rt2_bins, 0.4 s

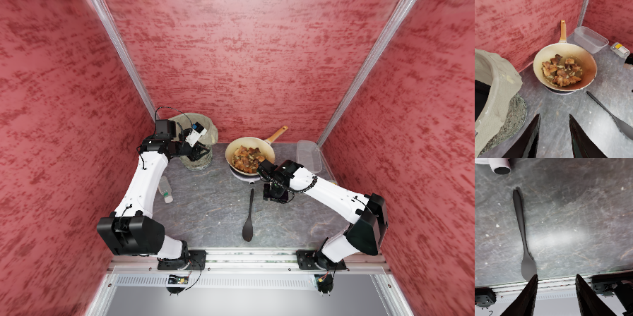R 226 -99 149, 3 -2 -100, -15 -99 1, 45. L 396 213 315, 54 -62 -58, -75 -67 2, 33. Camera -55 70 798, 63 -1 -77, 0 -100 1

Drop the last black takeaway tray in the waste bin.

1 128 128 128 128 128 128 128 128 128 128 128 128 128 164
